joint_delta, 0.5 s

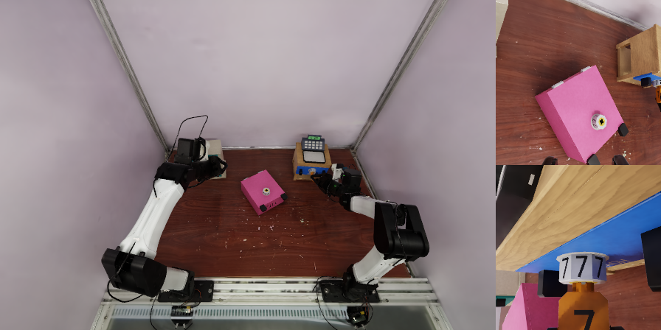R joints -4 97 45 22 -35 46, 442 -249 108, 76 50 -41, -7 -57 -82, 29. L joints -12 80 85 -47 19 -30, 368 174 289, 61 -46 -65, -4 -83 55, 35. Camera -112 59 873, 64 1 -77, 0 -100 -2

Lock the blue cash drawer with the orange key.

R495508490532486507471 L500500500500500500501
